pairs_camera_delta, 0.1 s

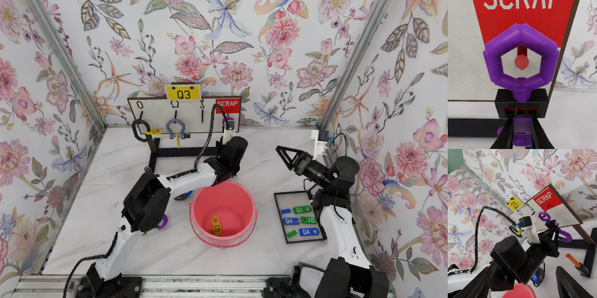R 184 5 720, -74 -55 39, 44 5 90, 69. L 17 -53 931, -5 -62 79, 100 -3 3, 20. Camera 880, 1 -64 -77

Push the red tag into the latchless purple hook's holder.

R: rotation rx=-0.1 ry=+0.0 rz=+0.0 grip=+1 | L: position x=-1 y=+5 z=+7 rotation rx=-0.5 ry=-0.9 rz=+1.3 grip=-20
